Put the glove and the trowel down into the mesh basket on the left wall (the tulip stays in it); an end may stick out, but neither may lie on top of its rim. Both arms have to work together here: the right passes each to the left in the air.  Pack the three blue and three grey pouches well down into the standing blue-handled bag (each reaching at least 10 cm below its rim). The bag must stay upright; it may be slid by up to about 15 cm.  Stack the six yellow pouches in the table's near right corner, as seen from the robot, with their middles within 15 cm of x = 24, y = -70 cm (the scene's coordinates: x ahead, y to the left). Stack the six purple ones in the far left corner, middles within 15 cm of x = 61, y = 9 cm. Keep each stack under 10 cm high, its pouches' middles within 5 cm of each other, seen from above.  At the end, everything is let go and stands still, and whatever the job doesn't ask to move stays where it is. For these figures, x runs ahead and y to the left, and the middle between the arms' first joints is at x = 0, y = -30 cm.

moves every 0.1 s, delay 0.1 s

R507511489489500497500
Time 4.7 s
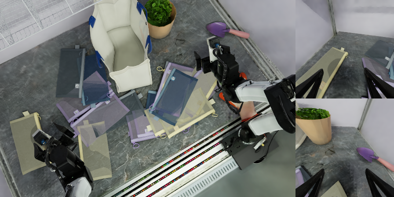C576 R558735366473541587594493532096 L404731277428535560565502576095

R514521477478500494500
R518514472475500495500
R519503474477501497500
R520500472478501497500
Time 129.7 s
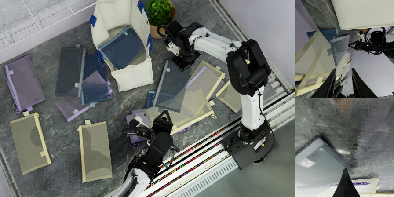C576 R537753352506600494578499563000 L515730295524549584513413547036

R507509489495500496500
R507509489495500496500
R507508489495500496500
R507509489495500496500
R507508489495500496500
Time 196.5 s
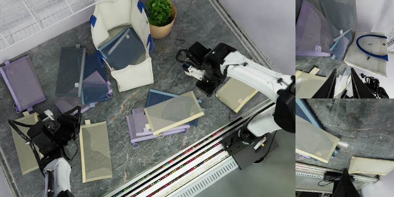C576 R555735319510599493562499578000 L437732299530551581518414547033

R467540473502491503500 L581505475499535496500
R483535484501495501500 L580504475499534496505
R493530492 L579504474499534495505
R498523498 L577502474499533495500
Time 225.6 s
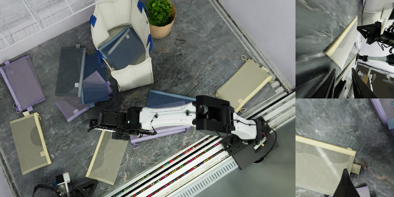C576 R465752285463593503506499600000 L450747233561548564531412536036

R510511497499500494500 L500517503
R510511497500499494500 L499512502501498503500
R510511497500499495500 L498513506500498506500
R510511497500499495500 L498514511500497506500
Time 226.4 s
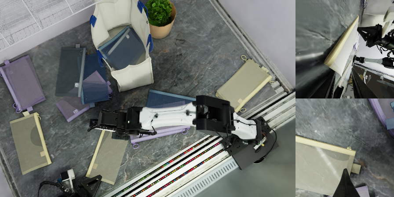C576 R465752285463593503506499600000 L454749238562542566522410537036

R510512495499499494500 L503501514502500508500
R510512495499499494500 L504492513504502508500
R510511495499499495500 L502484511510501503495
R510512495499499495500 L502478510515498494495
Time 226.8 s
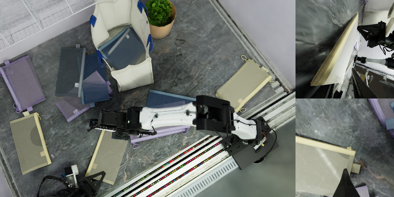C576 R465752285463593503506499600000 L457748241563545564527411536036

R510512495499499494500 L501481509517497489492
R510512495499499494500 L498484508518497488492
R510512495499499494500 L497488506514496494492
R511513495499499494500 L498493505511495498492
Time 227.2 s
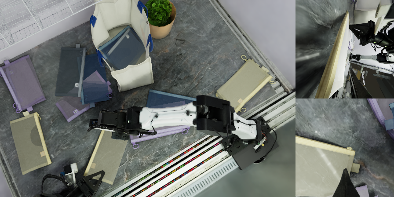C576 R465752285462593503506499600000 L457743242568531566518405526025

R511513495499499494500 L500502503507495501492
R511513495499499494500 L502503502505495500492
R511513495499499494500 L502504502504495499492
R511513495499499494500 L502504501503495498493
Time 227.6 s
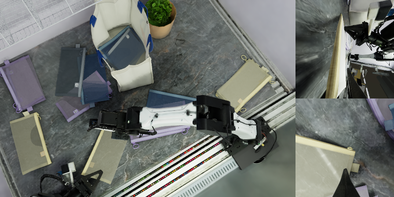C576 R465751285462592503506499600000 L456742243568527568519404520014

R512514495499499494500 L503504500502495498495
R512514495499499494500 L503505500501496498495
R512514495499499494500 L503505500501496499495
R500500500500500500500 L500500500500500500495
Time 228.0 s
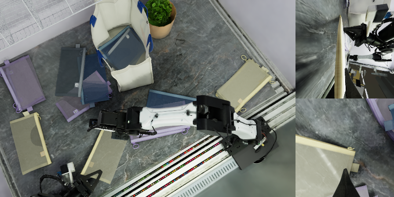C576 R465751285462592503506499600000 L456741243567526569516403521005

R500500500 L500500500500500500500
hold
hold
L501501500501500502506
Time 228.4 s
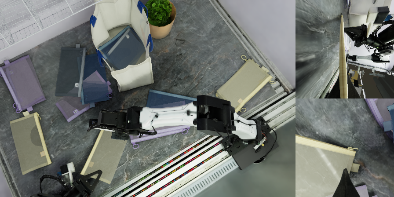C576 R465751285462592504506499600000 L455741243567525569513403523003

R503478500500501503500
R506455501501501507500
R522441512502507508500
R532428523504512510500
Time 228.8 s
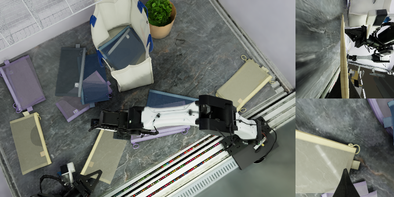C576 R469750285464593503506499600000 L455741244567525570514403522003

R538419535505517514500 L503486499505500498500
R543418544507521515500 L505470499509499495500
R551425548508523514500 L505465499510499494500
R555431546508523513500 L502465499509498494500
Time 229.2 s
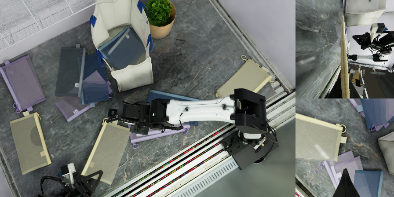C576 R486734292463592510519497598000 L457738243567521571514402516003

R557437544508522513500 L499475500506498496500
R557438544507521513500 L498482500503499497500
R556444547506521512500 L499487500
R555449549505520511500 L499489500
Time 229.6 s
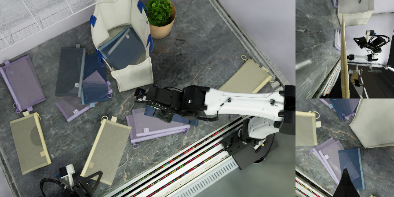C576 R507720304462590522539494592000 L457733243567515573512401509003

R554459554504520509500 L499490500
R553466558502519508500 L498491500
R548473562501519507500 L498492501
R544478565500517506500 L498495501
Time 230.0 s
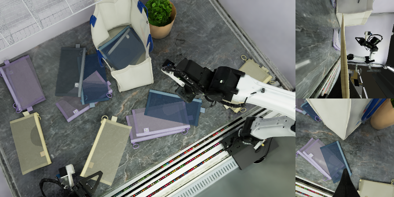C576 R527713322467589532561495579000 L458731243567514573511401509003

R541480567500516505500 L498498501
R537479571500516506500
R537477576503517506500
R539477578504519505500
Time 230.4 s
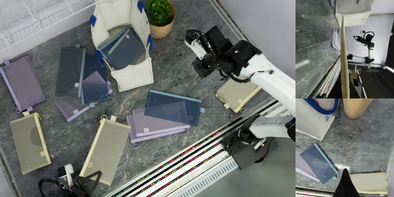C576 R545714343477592532579499561000 L457730243567514573510401509003

R524476555507511505500
R507475533508504505500
R494475514509498505500
R491473512510498506500
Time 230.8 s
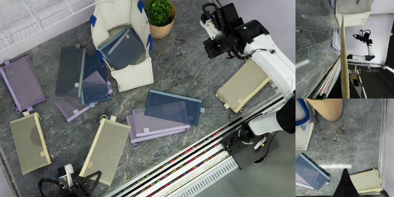C576 R556715357483593531588500548000 L457730243567514573510401510003

R492473513510498506500
R492473514510498505500
R493475513510499505500
R496481510508500504500
